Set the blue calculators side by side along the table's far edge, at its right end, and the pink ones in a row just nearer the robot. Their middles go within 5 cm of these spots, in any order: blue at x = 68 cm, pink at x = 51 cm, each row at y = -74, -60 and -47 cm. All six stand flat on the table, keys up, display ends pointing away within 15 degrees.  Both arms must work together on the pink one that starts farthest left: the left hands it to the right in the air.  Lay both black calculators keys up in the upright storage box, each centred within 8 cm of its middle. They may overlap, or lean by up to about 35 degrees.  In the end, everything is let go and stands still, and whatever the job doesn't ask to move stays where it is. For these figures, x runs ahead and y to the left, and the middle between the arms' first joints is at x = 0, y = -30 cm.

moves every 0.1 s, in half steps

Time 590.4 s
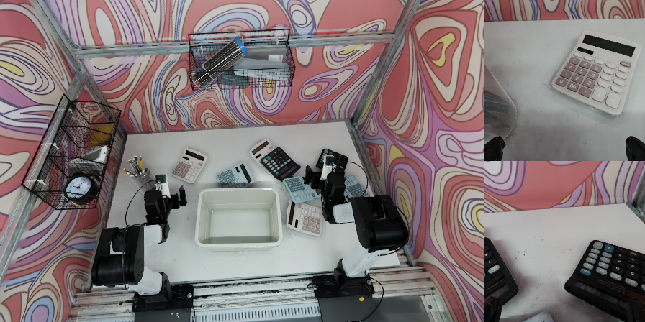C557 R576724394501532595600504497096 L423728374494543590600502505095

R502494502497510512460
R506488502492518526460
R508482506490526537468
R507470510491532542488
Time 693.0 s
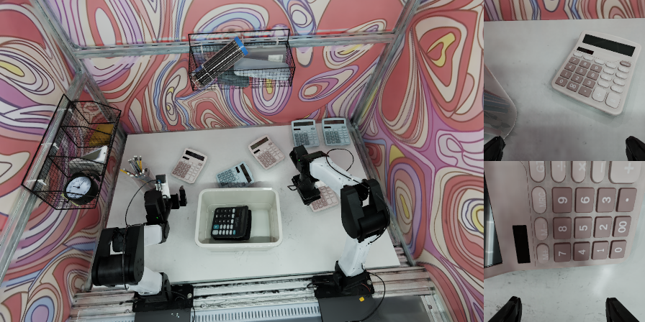C557 R558735367508600502533499406063 L423728374494543590600502505095

R531484490516464497492
R539494486518456497492
R543504487520450495495
R545508493522448495500
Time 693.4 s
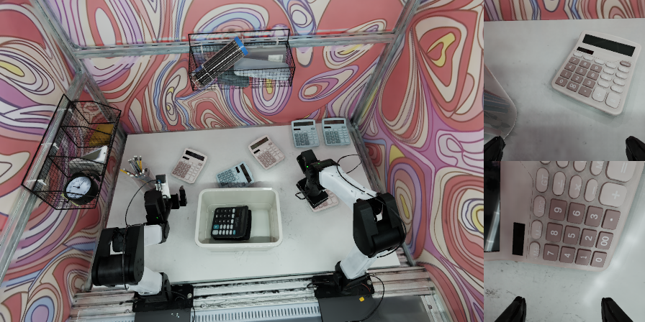C557 R563732362507599512551507414056 L423728374494543590600502505095

R542508499524446495500
R540508502526444496500
R538510502526444494500
R534510500528444494500
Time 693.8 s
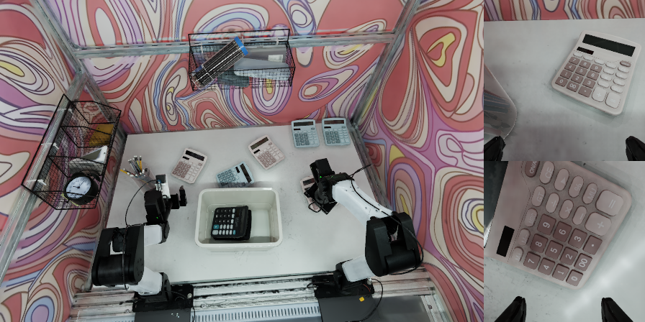C557 R569733359506597523568513427056 L423728374494543590600502505095

R530510500528444494500
R526510500530444494500
R522510501530444494500
R518512501532442494500
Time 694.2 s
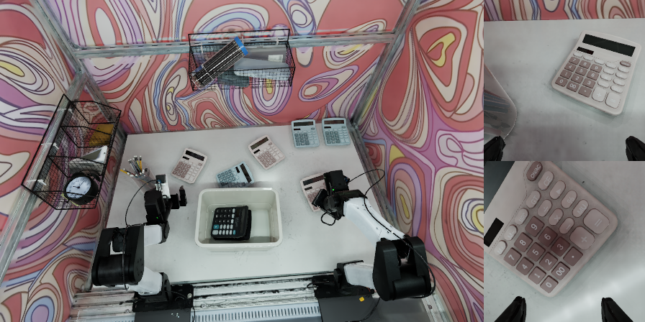C557 R576734355503593537584518449056 L423728374494543590600502505095

R514512503533442492500
R512512503535442490500
R508510504537444488500
R508508504537444486500
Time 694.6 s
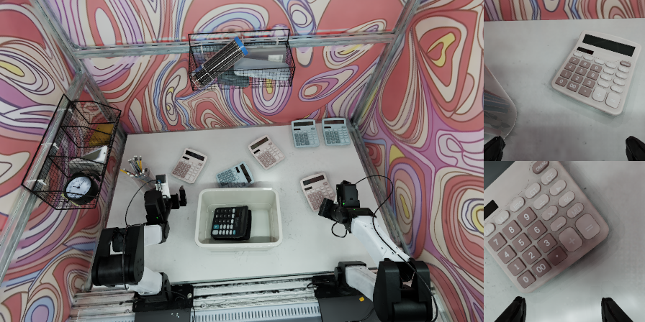C557 R580737352499588548594517471056 L423728374494543590600502505095

R504506506539444484500
R502506506539446484500
R500508504541446482500
R498508504541446480500
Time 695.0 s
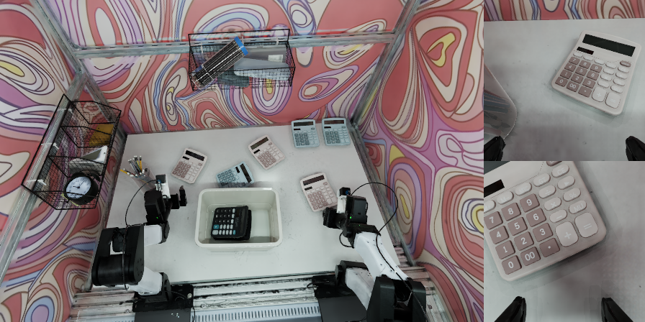C557 R583740349495580559599512493056 L423728374494543590600502505095

R494510502543446481500
R490510501543448479500
R488504507537458484500
R485500515529468490500
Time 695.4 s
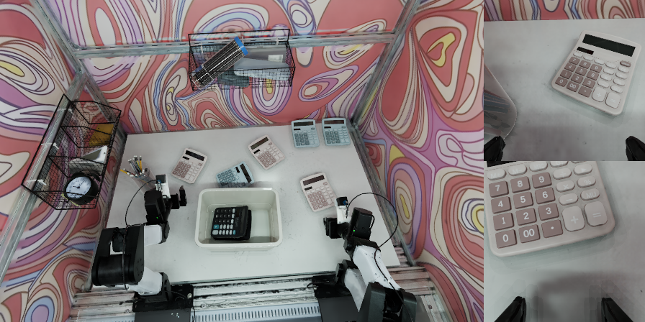C557 R584744346490573568599503511056 L423728374494543590600502505095

R485498521522478495500
R487504517518484499500
R489506511512488501500
R489506511512490501500
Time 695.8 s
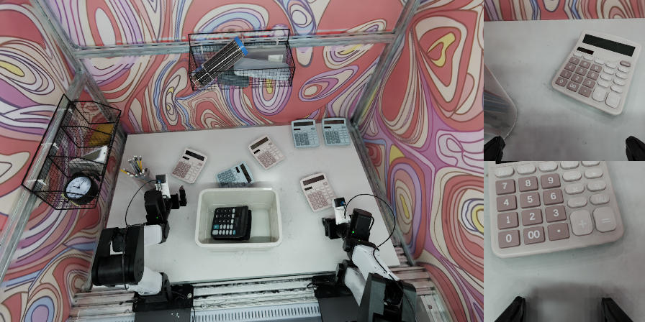C557 R583745347488571569599500516056 L423728374494543590600502505095

R491504511512490501500
R491510509512492503500
R492512507512492503500
R492508505510492503500
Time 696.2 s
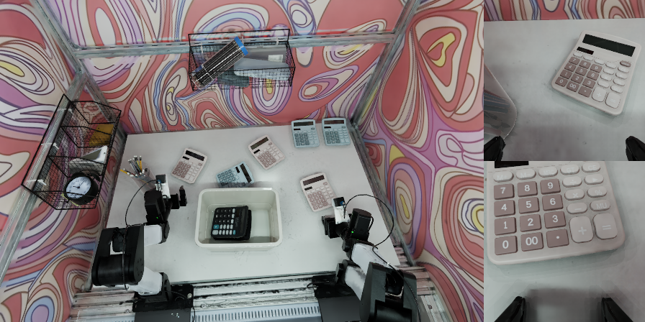C557 R583746349488569572599500517056 L423728374494543590600502505095

R492508498506494502500
R490508493504494502500
R491508491502494502500
R491510491502494502500
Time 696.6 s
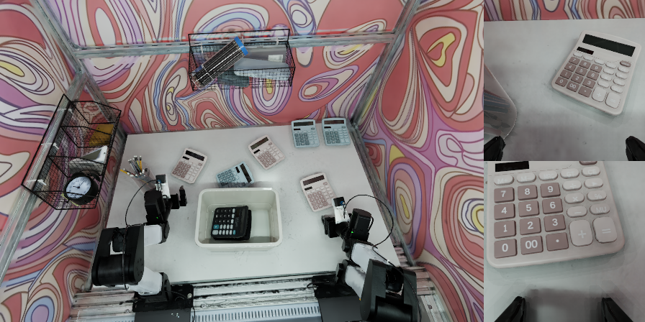C557 R583746350488568572598499517056 L423728374494543590600502505095

R491510491502494502500
R491508491502494502500
R493508492
R493510492
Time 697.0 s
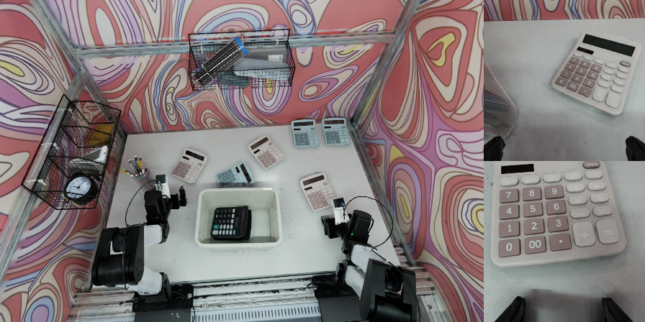C557 R583746350486566574598499519056 L423728374494543590600502505095

R494510494
R496508494
R498504496
R500506494
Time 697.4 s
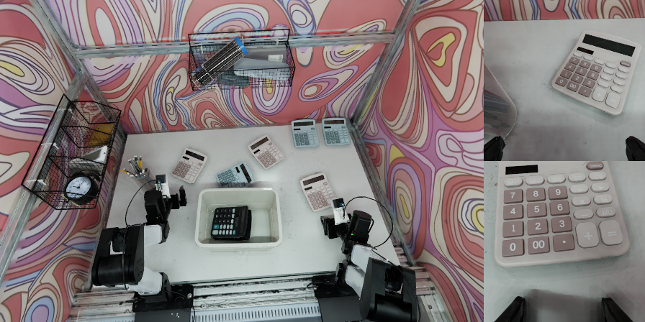C557 R582746350485565574598499520056 L423728374494543590600502505095

R500506494
R500508494
R500506494
R500506494
R500506496
R500508494
R500506496
R500504496
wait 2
R500504498
R500504498
hold
R502494500
R504486504502502498500
R501484512504502498500
R503482520508502498500
R502482528512502499500
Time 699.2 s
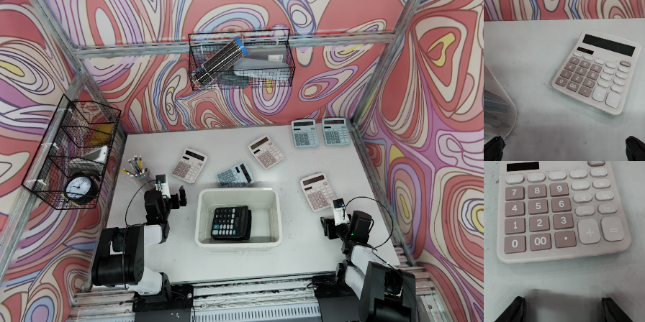C557 R582746349485566574598500520056 L423728374494543590600502505095

R502480534514502499500
R502478538514502499500
R502476538516502499500
R501474542516502499500
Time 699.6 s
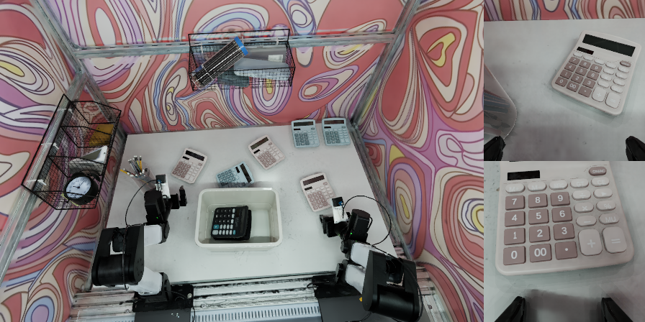C557 R581746352484564575598500521056 L423728374494543590600502505095

R499472548518502499500
R499472552518504499500
R499472556518504499500
R497472556518510499500
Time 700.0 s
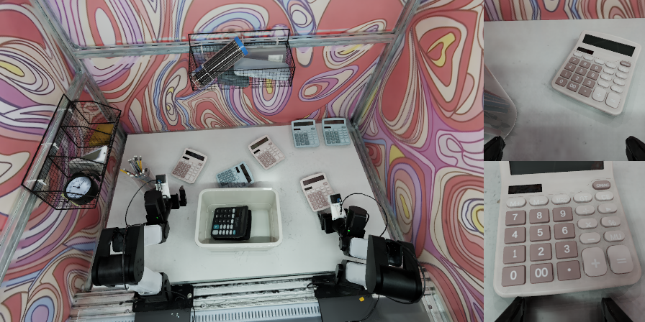C557 R580746356483562577598500522056 L423728374494543590600502505095

R495472554516514499500
R495474552516520501500
R497474554516522501500
R498476558516524503500
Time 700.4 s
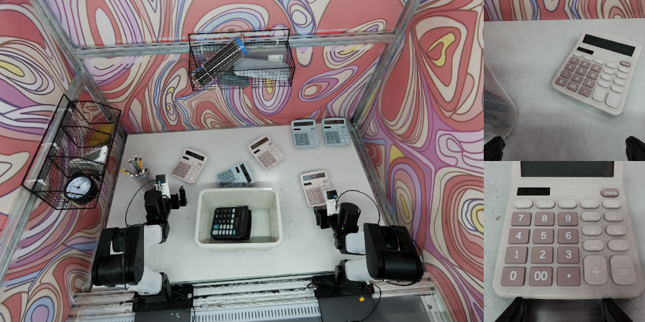C557 R577746361486560579598500517056 L423728374494543590600502505095

R498478560514526503500
R500480560514524501500
R501484556514524501500
R503484556514520501500
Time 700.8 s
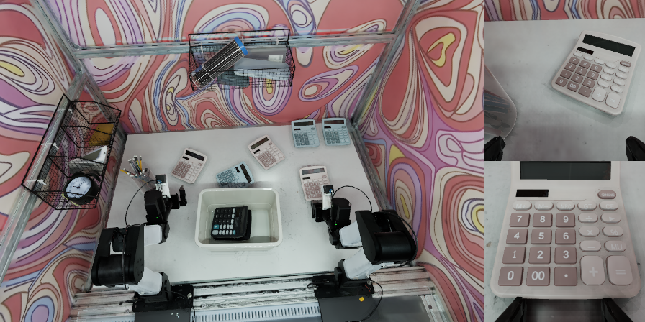C557 R575746367492558581600500509056 L423728374494543590600502505095

R505486554512518501500
R505488552510514501500
R503492550508512500500
R503490552506508500500
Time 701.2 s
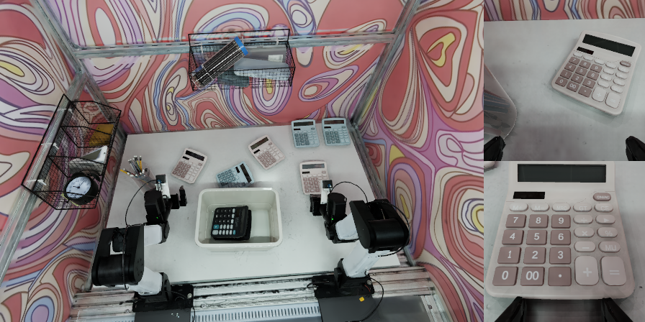C557 R576746374497556583600500504056 L423728374494543590600502505095

R501490552504506500500
R501492554
R500492558
R500494560504500500500
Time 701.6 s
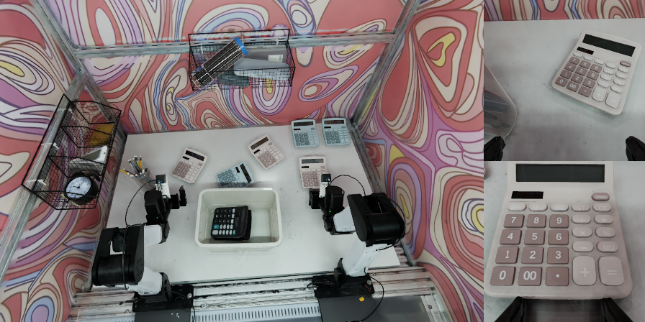C557 R576746380498556583600500503056 L423728374494543590600502505095

R501496556
R499496550
R500496534
R500498530504498500500
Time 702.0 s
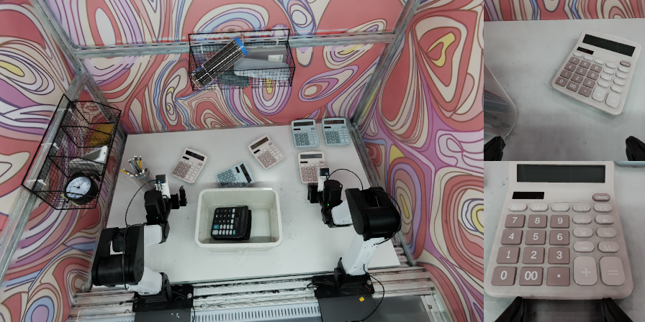C557 R575746386497556583600500503056 L423728374494543590600502505095

R500498528
R500498532
R500498532502496500500
R500498530
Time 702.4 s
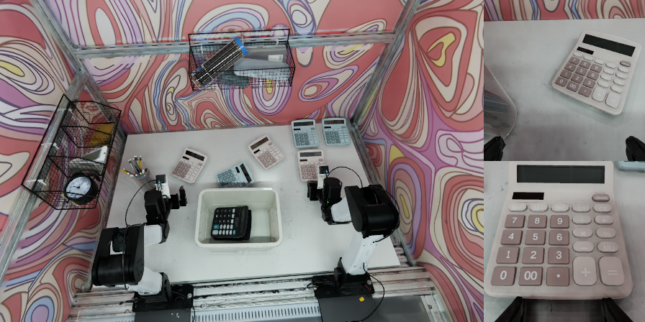C557 R575746389497555583600500504056 L423728374494543590600502505095

R500498530
R500498526
R501500520
R501498514
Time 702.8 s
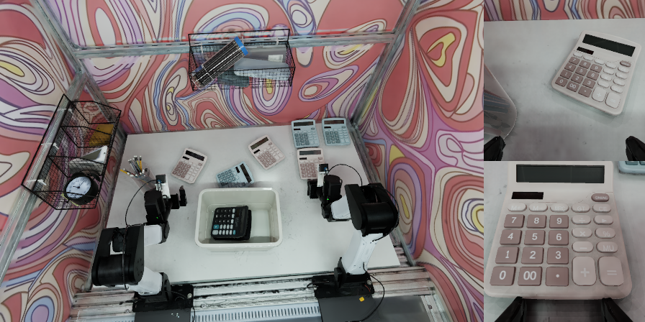C557 R575746391496556583600500505056 L423728374494543590600502505095

R501498512
R501500512
R501500512
R501498512
R499500510
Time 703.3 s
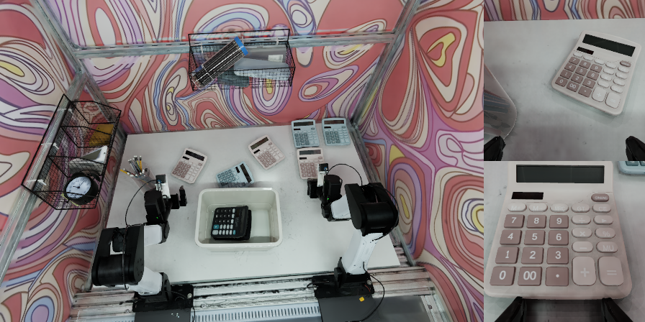C557 R575746392496555583600500505056 L423728374494543590600502505095

R500500508
R500500508
R500500506
R502500506
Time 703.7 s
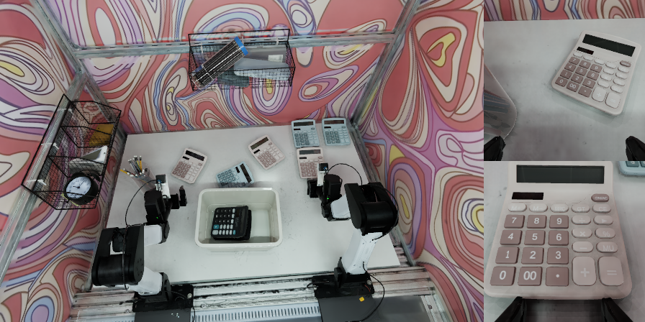C557 R575746392496555583600500505056 L423728374494543590600502505095

R501488490 L523498519498508494460
R501476476500502502500 L548494539497516486460
R500468466 L563492550495522482466
R494458474495506512491 L573496555491526477486
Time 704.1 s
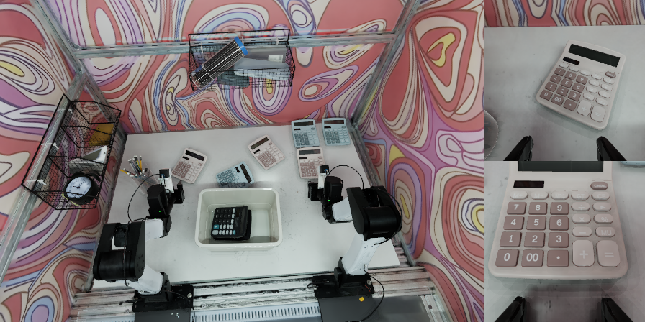C557 R576746387496559581600500505054 L428726380502542591600498499046

R486448493493510522491 L577504551487526475493
R482438507494514528495 L581508549484526473500
R479430517496516532500 L585508549484526473500
R473426522498516534500 L585508547482526471500
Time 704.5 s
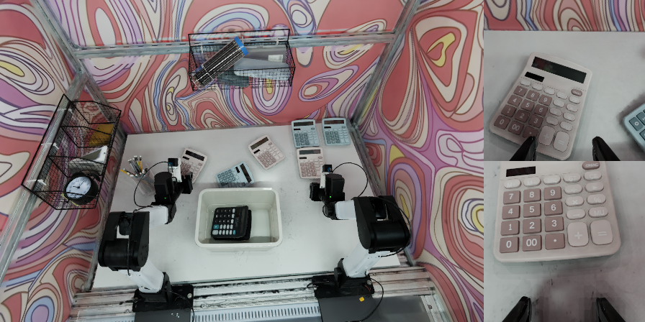C557 R575744384496568573600509497047 L440724390518544588598487487043

R468424524498516536500 L585510547482526471500
R470432524504512528500 L562514528483518479500
R468430524504512528500 L563514526483518479500
R467426522502512530500 L568512530481518477500
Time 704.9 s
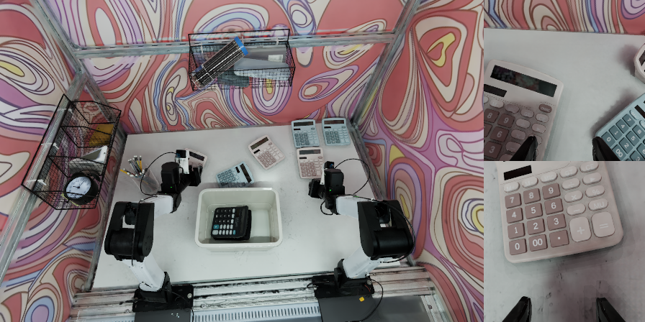C557 R573742382494575566598518488047 L449724396530546583595476479043

R462416526502514534500 L579508545482522475500
R468416530510512527500 L562508530485516479500
R466420526508512529500 L563510526483516479500
R467422520504514530500 L566512528481516477500
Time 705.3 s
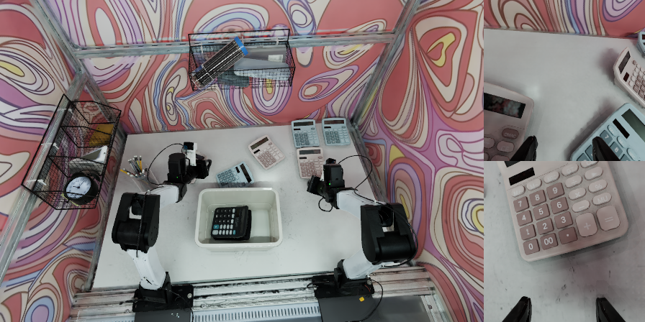C557 R571738382491579560594526479047 L458723403541546578590466473043

R462412524504516532500 L580508543482520475500
R466414528510512527500 L562508530483516481500
R464414524508512527500 L563512526483516481500
R465416518504514528500 L566514528481516479500
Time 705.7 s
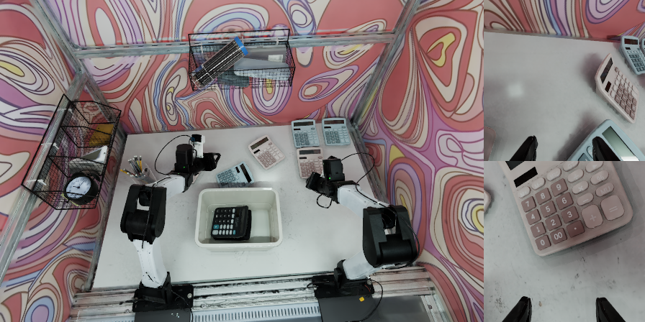C557 R569734381488582555590533472047 L467722409550546574585458469043

R463408518502518532500 L580512541479520477500
R466414524510514527500 L563514524481516481500
R467416518508514527500 L563512522481516481500
R465418514504516528500 L567514524481516479500
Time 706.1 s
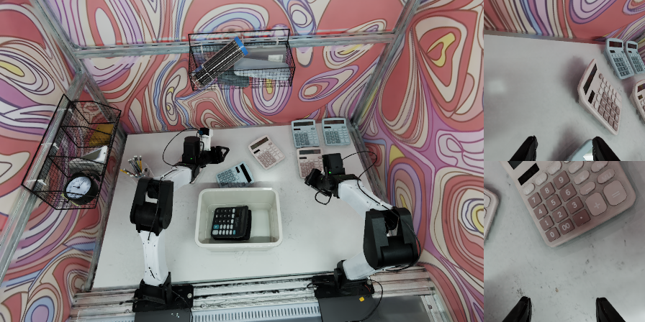C557 R566729379484586549583538460047 L477722417560544567577447465043

R461408516502518532500 L580512541481518477500
R467412522510514527500 L563516524483516483500
R465412514506516528500 L563516522483516483500
R461410508502518530500 L565516526483516481500
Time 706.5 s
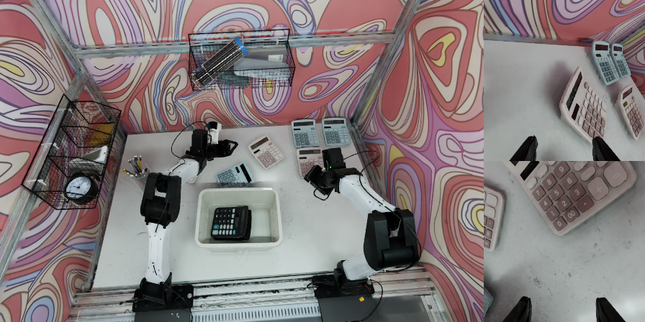C557 R564724378479588543576542450047 L487721424568540561570439462043

R461406512502518530500 L564514532485516481500
R455396507500522534500 L547520513485514485500
R454396497494526538500 L526522494487510491500
R450390491487528541500 L513518491488506495500
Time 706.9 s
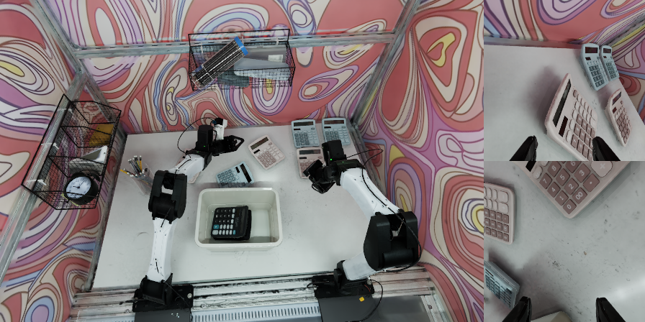C557 R560716376473589537564545438047 L493721427573538556564434461043

R451388487485530541500 L508516495492504498500
R451390483481532541500 L508516495492504498500
R449398477479532541500 L508514496494504498500
R449402475475532543500 L506514496
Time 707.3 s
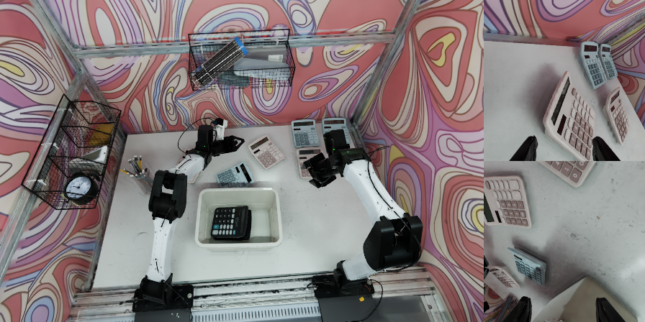C557 R555703372464588530545545423047 L493722427574538555563432462043

R449406475473532540500 L504512496
R449408475471532540500 L504506498
R449412475471532540500
R459432481482524531500
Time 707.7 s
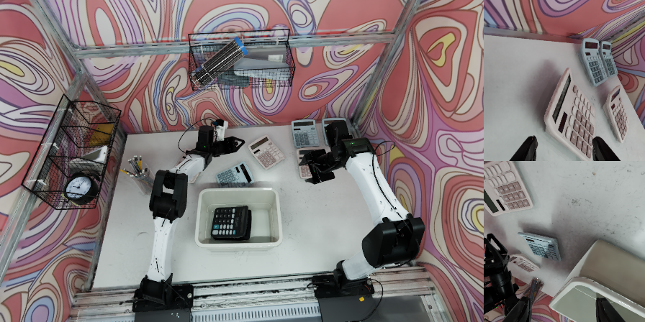C557 R550693368454586522525536410047 L493724427575539554562431463043

R463434484484522527500
R463436488484520525500
R464432494488520525500
R468442498495514522500
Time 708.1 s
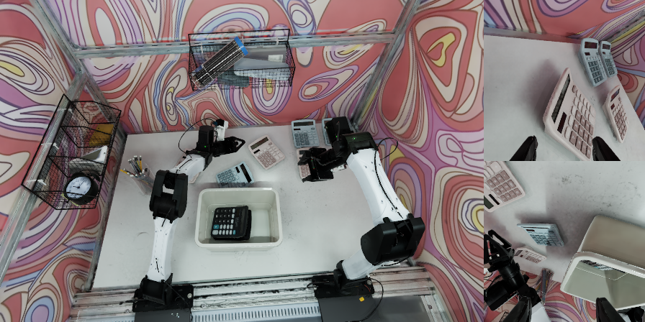C557 R547688365449585516515527405047 L494723427575539554562431462043

R470450498495512520500
R472450500497510520500
R472450504499510518500
R472450504501510518500
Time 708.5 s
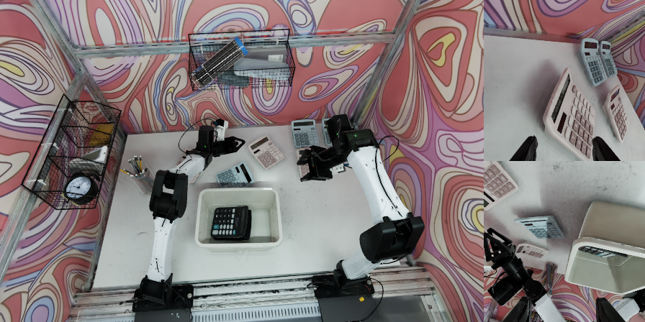C557 R545685364445583513507519402047 L494723427575539554562431462043

R474452504503510516500
R474452504503508516500
R474454506503508516500
R475458509507506514500
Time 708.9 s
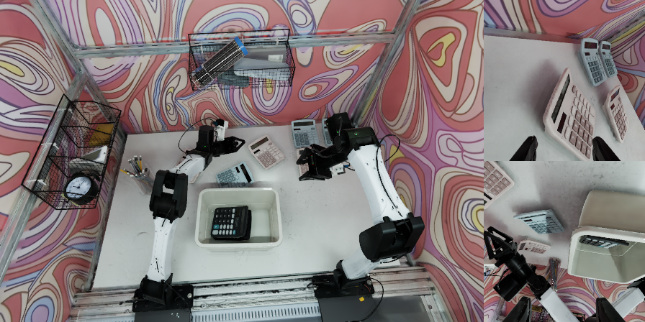C557 R544682363443581511501515401047 L494723427575539554562431462043

R479464509509502511500
R481466509511500509500
R481466511513500509500
R481466513513500509500
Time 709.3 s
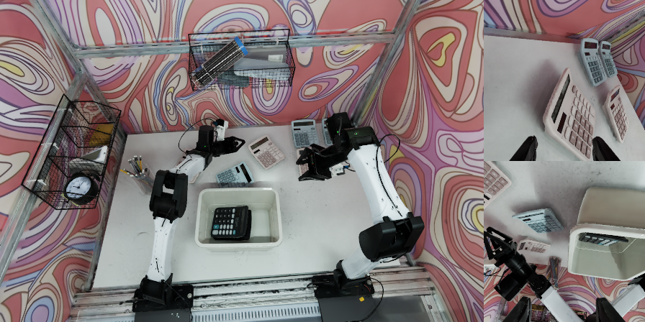C557 R543682362442581511500513401047 L494723427575539554562431462043

R481468513513500509500
R485470511514500507500
R491480509510500505500
R496486506508500504500
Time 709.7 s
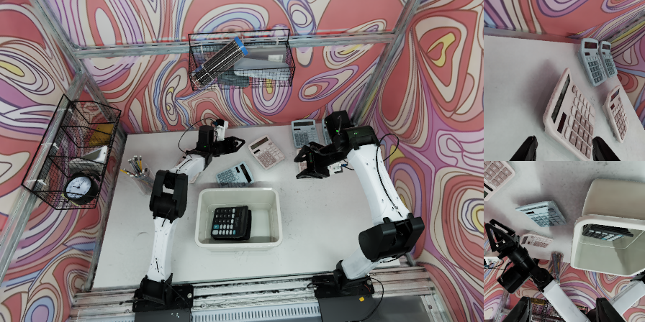C557 R541679364440579513500516401047 L494723427575539554562431462043

R498488504506500502500
R500492500
R502494498
R502494498
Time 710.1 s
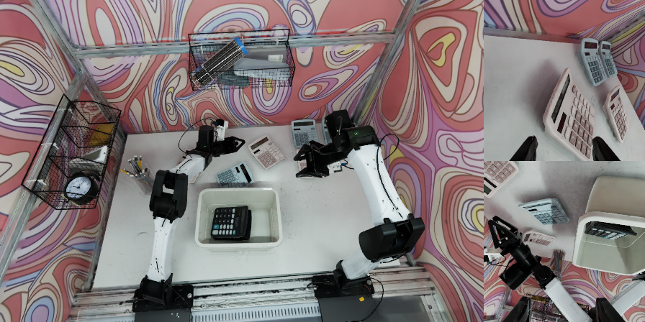C557 R541678364439578514500518402047 L494723427575539554562431462043

R502496498
hold
hold
hold
L506522498
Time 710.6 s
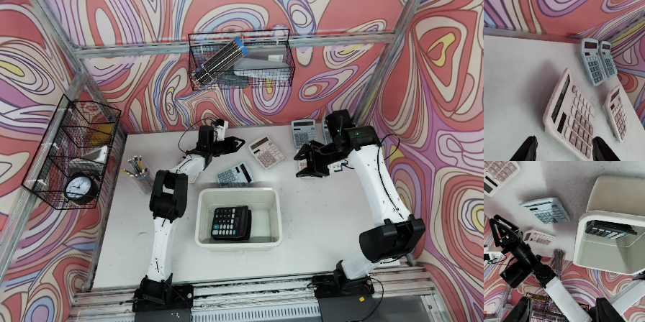C557 R541678364439578515500518402047 L494723427575539554562431462043

L512544497502500500500
L520562497504498500500
L526576498
L530570506502498498500
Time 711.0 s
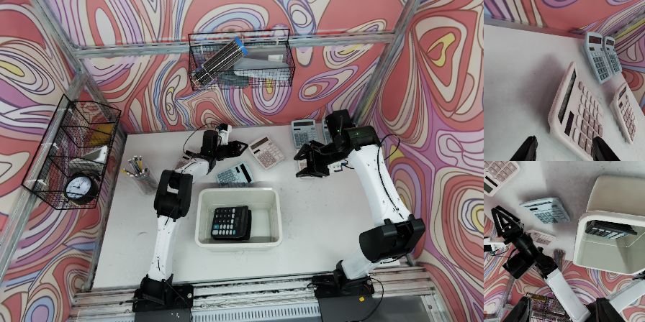C557 R541678364439578515500518402047 L498732427575538554562432461043

L533558514504496498500
L531534524504496498500
L528506530508496498500
L526488532508496496500
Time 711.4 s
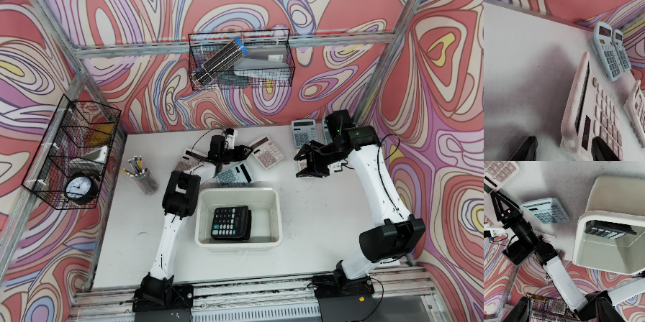C557 R541678364439578514500518402047 L503739429575537554562433460043

L522498527
L519510521
L515518515
L508516506494496502500
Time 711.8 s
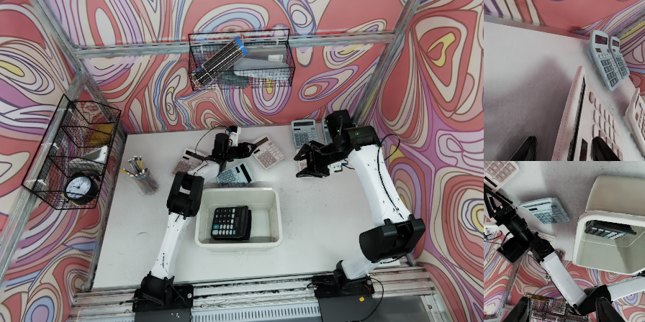C557 R541678364439578514500518402047 L507739433576534556561433458043

L502510502494498502500
L496508500494498502500
L496506502
L494510500
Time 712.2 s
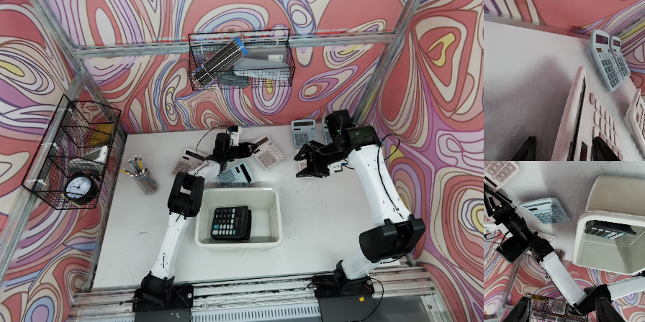C557 R541678364439578514500518402047 L508739433576535555562433459043

L494510500
L494510500496498500460
L496508500498498500460
L496506500498498500480
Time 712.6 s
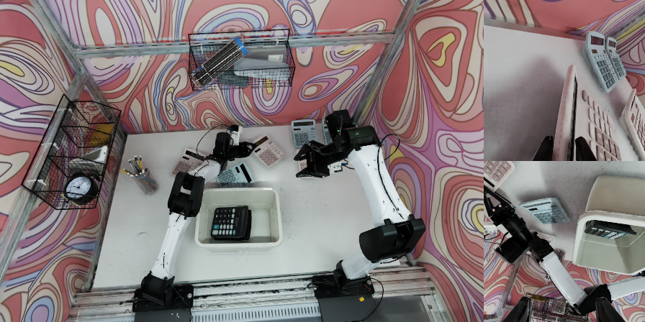C557 R541678364439578514500518402047 L509738433577533555560432457016

L492518498494496504484
L492520498494496504485
L494520498494496504485
L494502496494498504490
L494484496494498504490
L494462498494496504490
L494442496494498504490
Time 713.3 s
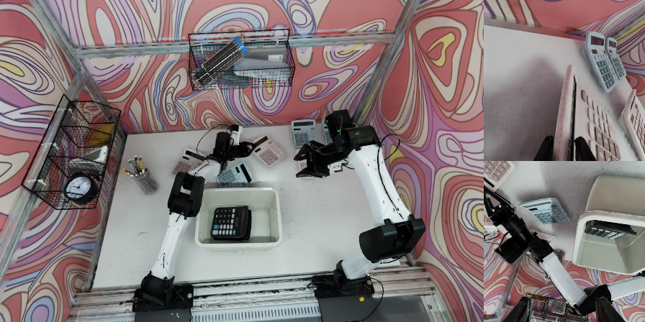C557 R541678364439578514500518402047 L509737433576535555561432458016

L494444498496498504490
L496448498
L498454502
L498456502
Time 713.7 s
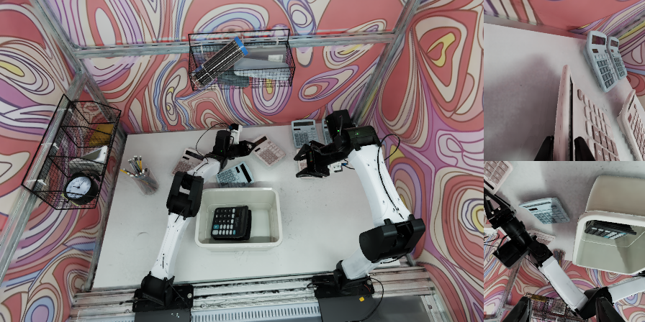C557 R541678364439578514500518402047 L508736432575537554562432461015

L498456502
L498456502
L500458502
L502460504506502498490
